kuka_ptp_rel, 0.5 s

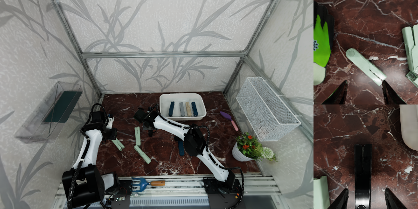R joints 55 143 130 -61 23 51, 367 100 66, 46 -1 -89, 0 -100 2, 53. L joints 13 70 53 -51 6 14, 267 346 125, 36 -2 -93, -4 -100 0, 53. Camera -121 61 882, 64 0 -77, -1 -100 -1

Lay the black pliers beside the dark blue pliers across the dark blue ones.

R: PTP_REL {A1 0.15, A2 1.36, A3 0.47, A4 0.99, A5 0.22, A6 -0.12}
R: GRIP(53.6)
L: PTP_REL {A1 2.35, A2 0.59, A3 -1.28, A4 1.78, A5 0.22, A6 0.36}
L: GRIP(54.0)
